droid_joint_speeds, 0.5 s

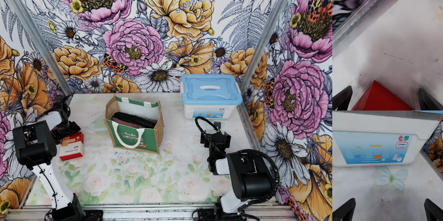R joints 2 90 19 50 15 0, 378 -328 82, 91 -22 -34, -20 -97 11, 94. L joints 19 120 85 -42 -14 -30, 400 481 20, 12 29 -95, 77 -64 -10, 90. Camera -139 -67 879, 65 -1 -76, -1 -100 0

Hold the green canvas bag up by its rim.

[0.00, 0.00, 0.00, 0.00, 0.00, 0.00, 0.00, -0.19, -0.44, -0.54, -0.07, 0.10, -0.27, 0.05]
